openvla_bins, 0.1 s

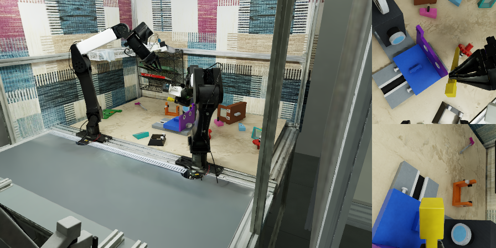R -48 -117 1313, -51 26 82, 17 -91 39, 8. L -138 -271 1291, 63 65 42, 41 18 -89, 39. Camera 576, 0 -93 -37

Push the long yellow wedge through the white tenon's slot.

126 119 130 140 124 125 0 128 128 128 128 128 128 107
